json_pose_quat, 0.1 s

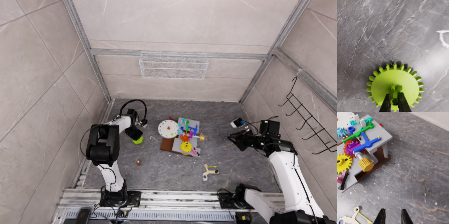R 259 -264 222, 59 45 -67, 61 -79 1, 20. L 349 277 35, 12 -9 -99, -58 -81 0, 10. Camera -119 83 849, 65 -1 -76, 1 -100 3
{"right": {"position": [0.259, -0.264, 0.222], "rotation": [0.128, -0.865, -0.298, -0.382], "gripper": 0.020}, "left": {"position": [0.349, 0.277, 0.035], "rotation": [0.025, 0.949, -0.305, 0.073], "gripper": 0.010}}

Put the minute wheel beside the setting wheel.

{"left": {"position": [0.332, 0.262, 0.089], "rotation": [0.023, 0.946, -0.312, 0.081], "gripper": 0.000}}
